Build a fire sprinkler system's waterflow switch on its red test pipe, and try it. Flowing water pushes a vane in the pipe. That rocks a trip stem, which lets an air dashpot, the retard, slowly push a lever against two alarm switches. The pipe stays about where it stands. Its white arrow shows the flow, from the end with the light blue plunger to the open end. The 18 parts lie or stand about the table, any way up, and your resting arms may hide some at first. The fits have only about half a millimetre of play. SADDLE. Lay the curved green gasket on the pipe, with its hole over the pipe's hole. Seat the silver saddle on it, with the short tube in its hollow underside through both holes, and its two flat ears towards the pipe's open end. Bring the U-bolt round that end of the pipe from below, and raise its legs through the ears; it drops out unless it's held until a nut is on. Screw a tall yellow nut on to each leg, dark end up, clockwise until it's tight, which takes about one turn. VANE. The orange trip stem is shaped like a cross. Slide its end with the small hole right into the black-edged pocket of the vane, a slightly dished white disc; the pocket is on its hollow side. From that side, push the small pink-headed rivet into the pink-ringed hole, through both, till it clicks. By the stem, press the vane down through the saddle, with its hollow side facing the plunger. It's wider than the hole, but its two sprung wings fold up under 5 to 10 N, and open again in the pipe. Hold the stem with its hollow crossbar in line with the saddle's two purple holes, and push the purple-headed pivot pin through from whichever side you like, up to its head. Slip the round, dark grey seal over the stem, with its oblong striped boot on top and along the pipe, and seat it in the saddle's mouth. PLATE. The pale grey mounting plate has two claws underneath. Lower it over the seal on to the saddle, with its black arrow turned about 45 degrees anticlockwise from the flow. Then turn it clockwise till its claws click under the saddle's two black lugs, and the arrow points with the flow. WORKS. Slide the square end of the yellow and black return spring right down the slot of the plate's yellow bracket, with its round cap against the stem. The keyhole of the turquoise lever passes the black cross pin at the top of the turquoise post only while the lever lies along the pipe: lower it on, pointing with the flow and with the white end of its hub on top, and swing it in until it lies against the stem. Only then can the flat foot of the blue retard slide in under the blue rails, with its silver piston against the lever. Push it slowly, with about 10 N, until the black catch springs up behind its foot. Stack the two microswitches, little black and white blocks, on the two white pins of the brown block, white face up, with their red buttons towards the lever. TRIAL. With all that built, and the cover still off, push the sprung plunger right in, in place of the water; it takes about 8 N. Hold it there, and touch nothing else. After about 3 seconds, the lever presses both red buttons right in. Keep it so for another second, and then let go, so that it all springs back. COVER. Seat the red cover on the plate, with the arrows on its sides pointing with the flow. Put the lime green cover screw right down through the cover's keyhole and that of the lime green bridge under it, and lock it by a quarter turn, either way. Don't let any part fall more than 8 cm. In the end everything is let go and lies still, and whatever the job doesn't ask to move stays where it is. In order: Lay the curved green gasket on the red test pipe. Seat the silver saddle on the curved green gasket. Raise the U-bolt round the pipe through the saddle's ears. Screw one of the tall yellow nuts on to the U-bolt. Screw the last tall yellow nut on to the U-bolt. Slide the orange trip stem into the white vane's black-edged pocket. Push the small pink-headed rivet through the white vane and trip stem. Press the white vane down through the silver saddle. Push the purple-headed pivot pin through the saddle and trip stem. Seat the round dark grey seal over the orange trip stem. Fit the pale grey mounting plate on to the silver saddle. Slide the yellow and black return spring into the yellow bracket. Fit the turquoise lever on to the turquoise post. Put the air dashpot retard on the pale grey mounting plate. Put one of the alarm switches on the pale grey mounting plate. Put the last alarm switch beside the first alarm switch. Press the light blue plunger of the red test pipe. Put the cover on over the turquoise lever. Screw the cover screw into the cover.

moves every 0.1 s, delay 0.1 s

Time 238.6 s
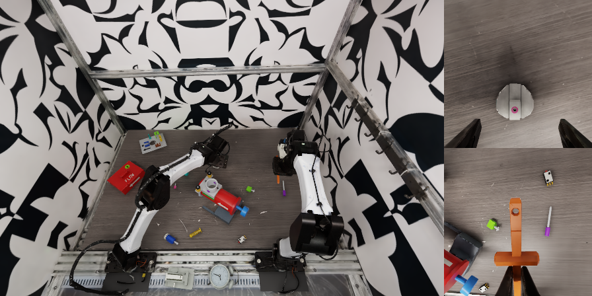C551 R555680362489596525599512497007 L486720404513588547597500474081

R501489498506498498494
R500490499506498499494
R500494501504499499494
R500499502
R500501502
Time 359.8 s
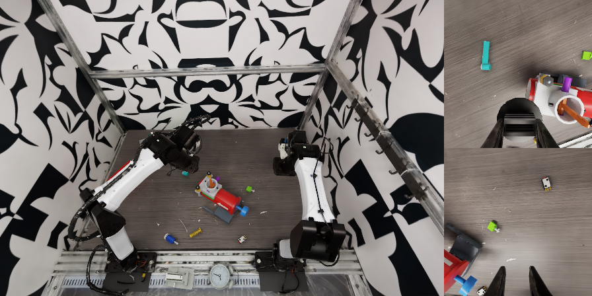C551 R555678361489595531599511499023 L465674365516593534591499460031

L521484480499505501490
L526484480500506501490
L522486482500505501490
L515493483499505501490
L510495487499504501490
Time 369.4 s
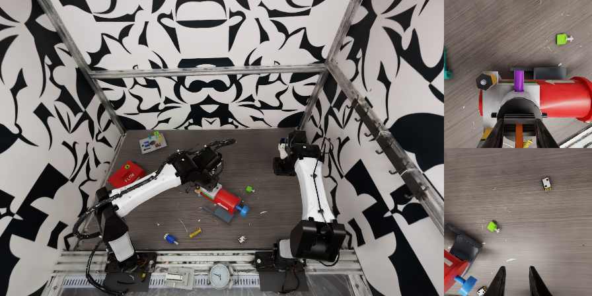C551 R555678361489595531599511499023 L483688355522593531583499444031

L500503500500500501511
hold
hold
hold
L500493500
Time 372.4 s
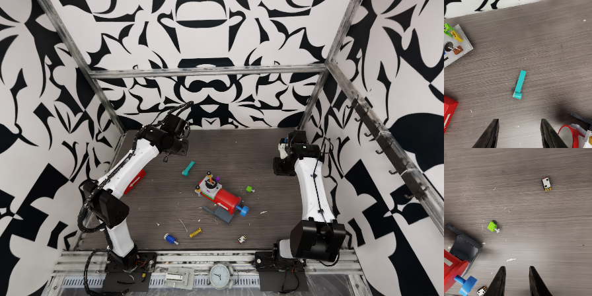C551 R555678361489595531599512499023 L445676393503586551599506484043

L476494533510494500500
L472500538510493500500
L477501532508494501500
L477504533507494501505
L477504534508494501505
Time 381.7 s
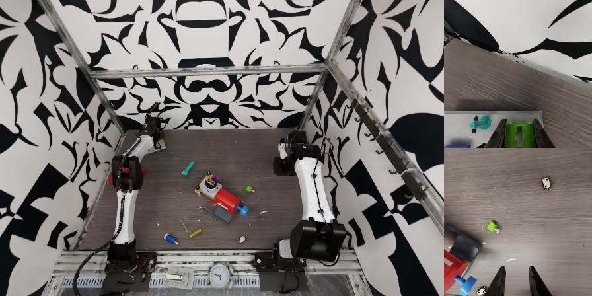C551 R555678361489595531599512499023 L391718452468568566592505539026

L536422476509502499490
L537423473510501499490
L536434466508500500490
L533437466508499500490
L531438470509499500490
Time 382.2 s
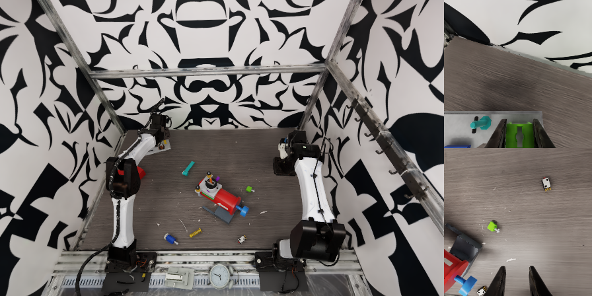C551 R555678361489595531599512499023 L406703440474569567595504532026

L518447478508498500490
L516450477508497500490
L518452474508497500490
L523450469507497500490
L520450475508498500490
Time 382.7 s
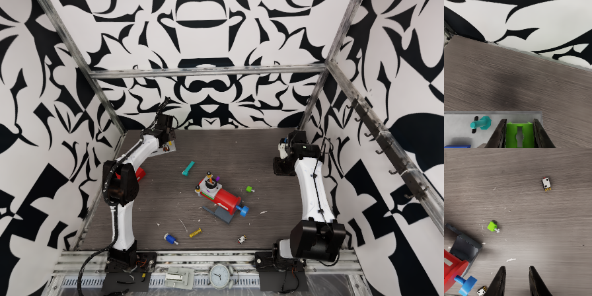C551 R555678361489595531599512499023 L416695432475569568595504530026

L522448475509498499490
L520451473508497500490
L523453468507497500490
L516457474507497500490
L519456472508498499490
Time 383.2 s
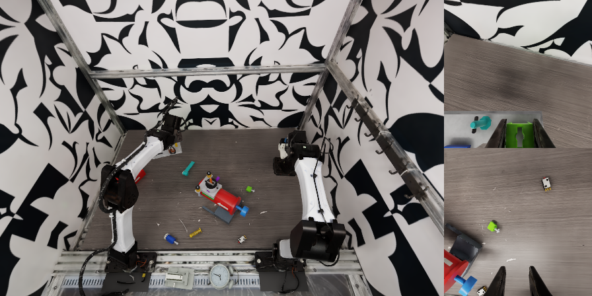C551 R555678361489595531599512499023 L428688423477569569596504527026

L518456470507497499490
L521455466507497500490
L516457472507497499490
L518455472508497499490
L518454471509497498490
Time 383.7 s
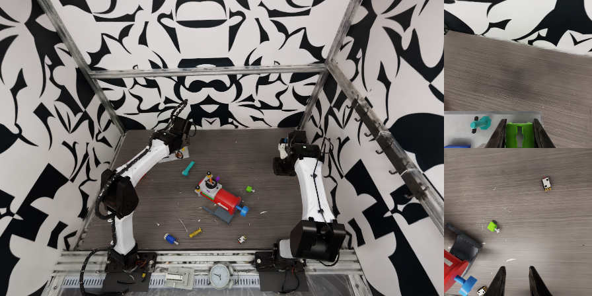C551 R555678361489595531599512499023 L439684413479569569597505524026

L520450468509497498490
L515450474510497498490
L517449474510497497490
L516450472510496498490
L520451468509496498490
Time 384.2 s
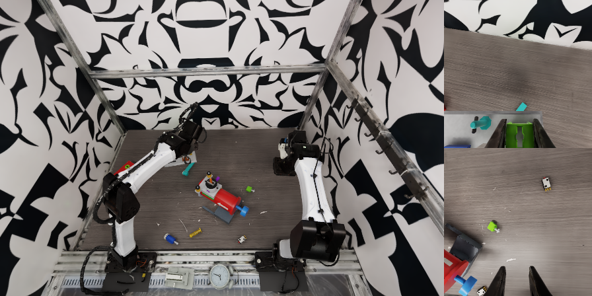C551 R555678361489595531599512499023 L450679404481569569598506521026

L514455473509496498490
L515459472508497498490
L514463472507497499490
L517462469507497499490
L513466475507497499490
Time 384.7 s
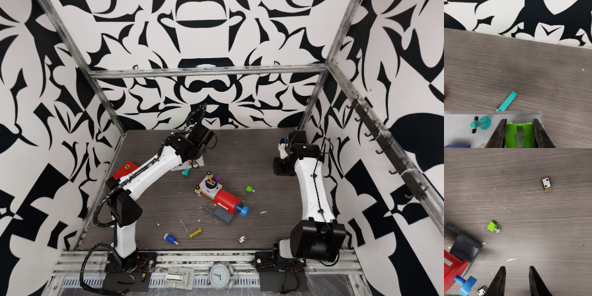C551 R555678361489595531599512499023 L461672395483568571598504519026

L516474474506497499490
L516481473504497501490
L521481471504497501490
L515482477505497501490
L516483475505497501490
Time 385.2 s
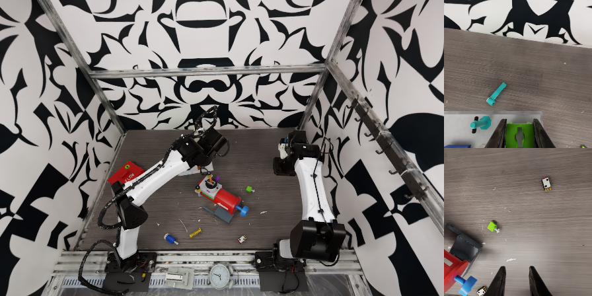C551 R555678361489595531599512499023 L473666385487567573599502516026

L515485474504497502490
L519483472505497501490
L513486476505497502490
L509491477504498502490
L505493482504497502490
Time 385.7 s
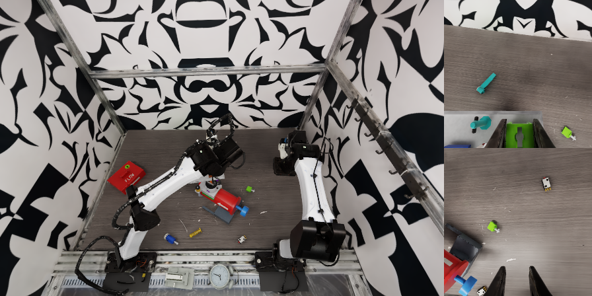C551 R555678361489595531599512499023 L484666375489567573599502513026

L504493486505497501490
L504492488506497501490
L504492488506498501490
L503491490506498501490
L499489494506498501490
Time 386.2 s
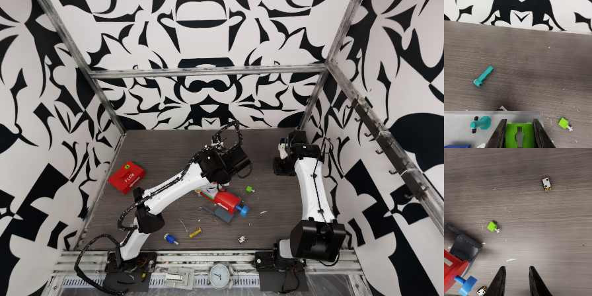C551 R555678361489595531599512499023 L489668370489568573599503513026

L497490497506498501490
L496490498506498500490
L496493497506498501490
L497493497506498500490
L497487497507499499490
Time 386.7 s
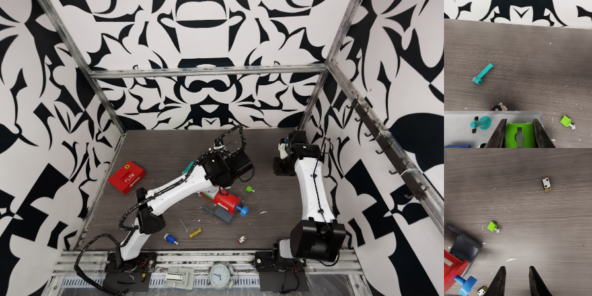C551 R555678361489595531599512499023 L490672368487568572599505513026

L496482498507498498490
L495478498508498497490
L494475498508498497490
L494475498508498497490
L493474498508498497490
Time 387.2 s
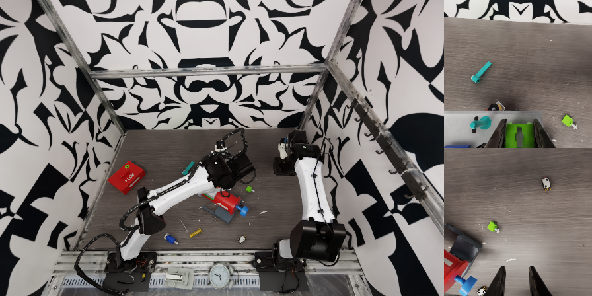C551 R555678361489595531599512499023 L490675368486568572599506513026

L493476498507499497490
L493479499505499497490
L495487500503499498490
L499496501
L501504501
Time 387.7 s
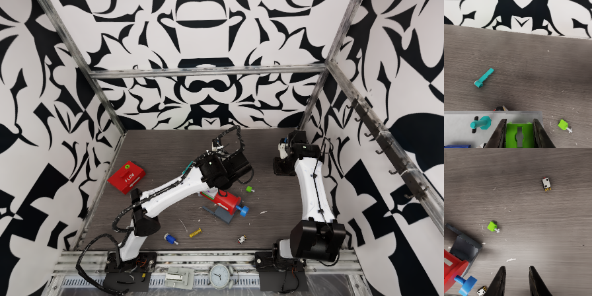C551 R555678361489595531599512499023 L488667368488564576599502514026

L502505500
L502505500
L502505500
L502504500
L502504500
L502504500
L502505500
L501506500
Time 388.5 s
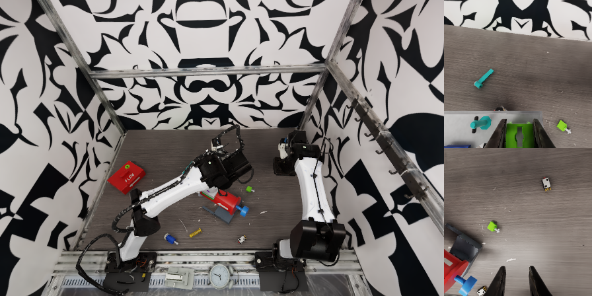C551 R555678361489595531599512499023 L488667368488563577599501515026

L501506500
L501504500
L500503500
hold
hold
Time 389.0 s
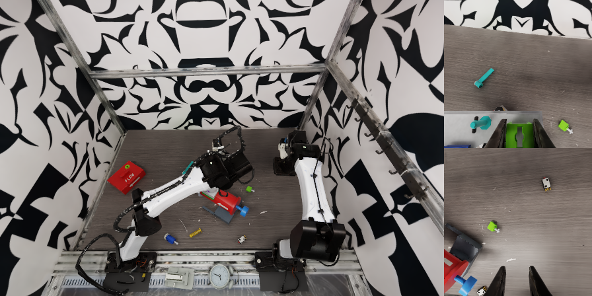C551 R555678361489595531599512499023 L489668368487564576599502515026

hold
L501503499
L501505499
L502508499
L502510498500500499490
L503507499
L502504499502500496490
L502498499502500495490
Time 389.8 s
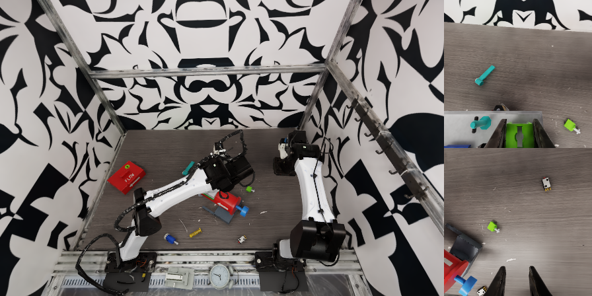C551 R555678361489595531599512499023 L489674368485565575599506514026

L501496498502500495490
L500492497502500494490
L499492497502500495490
L499488497502500495490
L499484497503500494490
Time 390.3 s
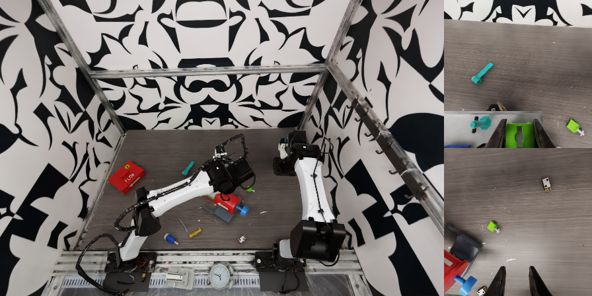C551 R555678361489595531599512499023 L489679368484565575599507515026

L499483497503500494490
L498483497503500495490
L498482497502500495490
L498482497502500495490
L498484497502500496490
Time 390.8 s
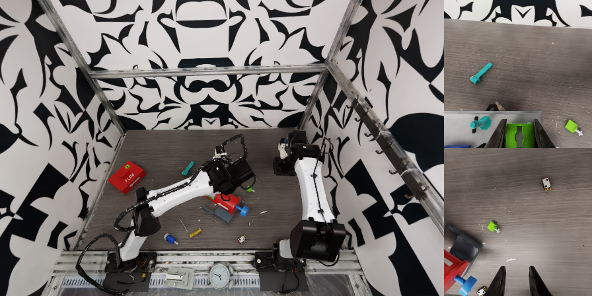C551 R555678361489595531599512499023 L490678368485565575599505515026

L498488498502500497490
L499495499
hold
L500504501
L501505501
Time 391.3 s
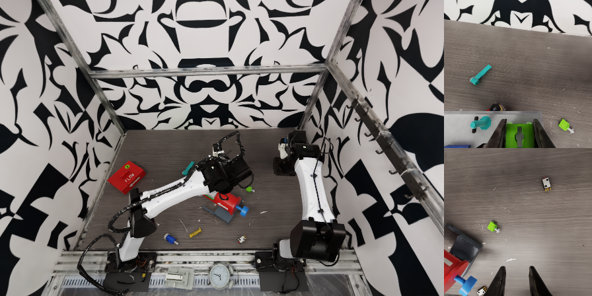C551 R555678361489595531599512499023 L489673367488564576599501515026

L501504501
L501504501
L501504501
L500504501
L500503501
L500503501
hold
L500502501
L500502502
L499503503
L499504503
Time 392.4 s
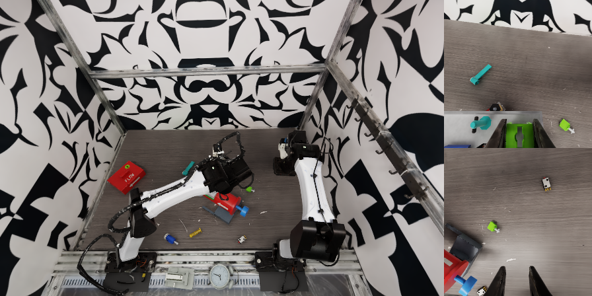C551 R555678361489595531599512499023 L489674367488564576599501515026

L499504503
L499503502
L499503502
L499503502
L499502502
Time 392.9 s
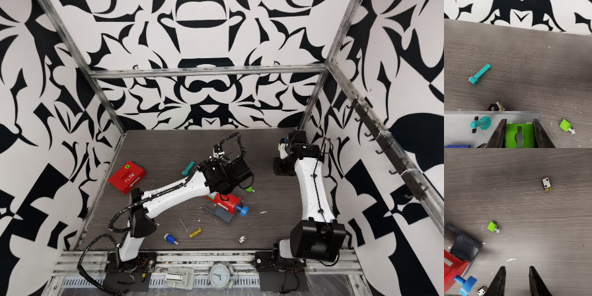C551 R555678361489595531599512499023 L490676367488564576599501515026

L499501502
L499502502
L499502501
L499501502
L499501501
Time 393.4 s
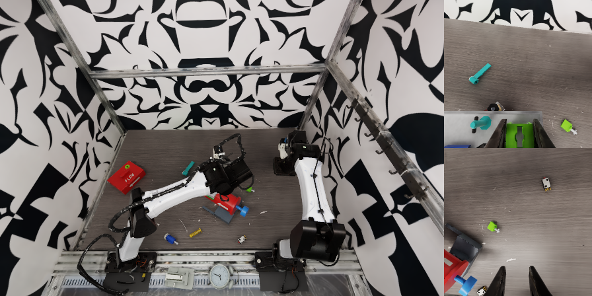C551 R555678361489595531599512499023 L490677367487564576599502515026

L499501501
L499500501
L499499502
L499498501
L499498501
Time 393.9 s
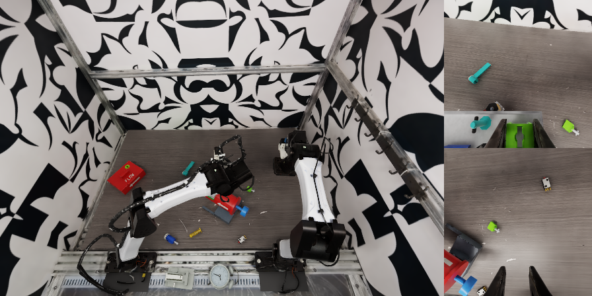C551 R555678361489595531599512499023 L490678367487564576599502515026

L499497501
L499496501
L499496501
L499496501
L499496501
L499496500
L499495500
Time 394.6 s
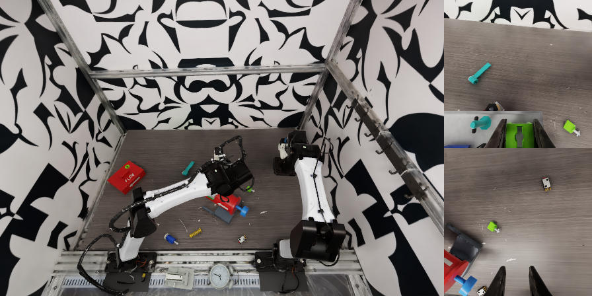C551 R555678361489595531599512499023 L490679368487563576599503515026

L499495500
L499495500
L499495500
L499496500
hold
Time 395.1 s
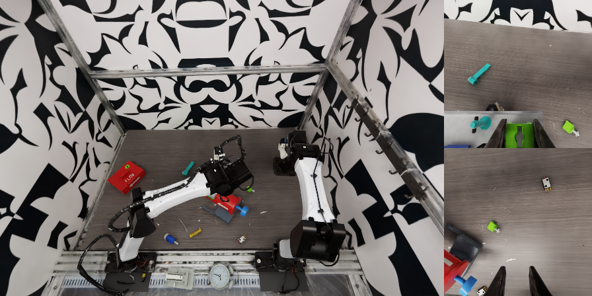C551 R555678361489595531599512499023 L489678368487563577599502515026

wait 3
L501502498
L502503497
L501504497
L501504497
L501505497
L501505497
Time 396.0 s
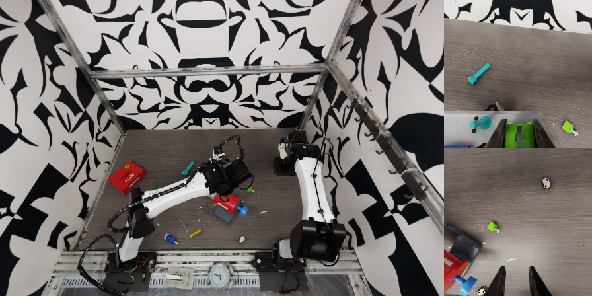C551 R555678361489595531599512499023 L489678368488563576599501515026

L501505497
L501504497
L502504497
L502503498
L501503498
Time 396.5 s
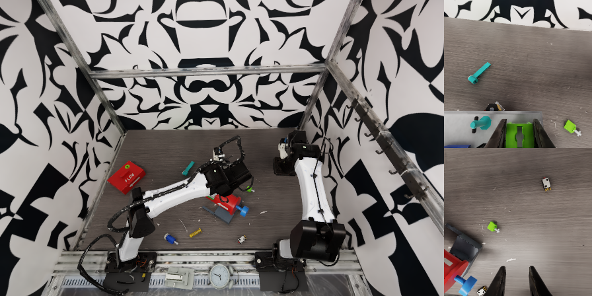C551 R555678361489595531599512499023 L489680368487564576599502515026

L501503498
L501503498
L502503498
L502503498
L502503498
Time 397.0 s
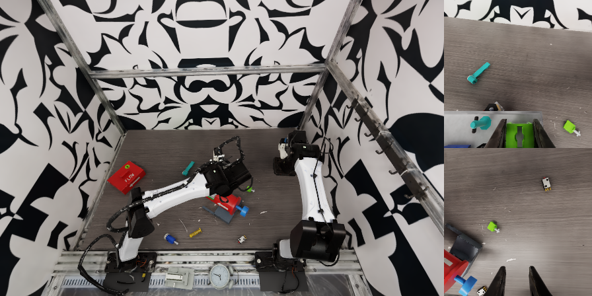C551 R555678361489595531599512499023 L489680368488563576599502515026

L501503498
L500503499
L500503499
L501503499
L500503499
L501503499
L501503499
L501503499
L500503499
L500503499
L502503499500503501490
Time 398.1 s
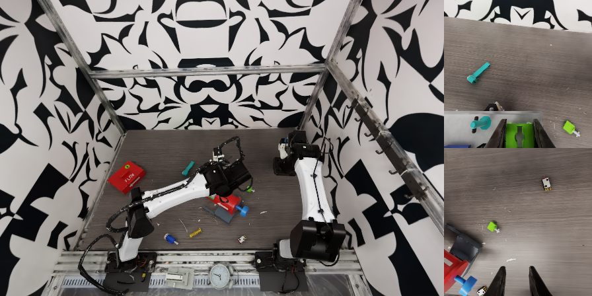C551 R555678361489595531599512499023 L489680368488563577599501515026

L503503499500505500490
L505503498499509500490
L506504498499513501490
L507505497498516502490
L508505497498517502490
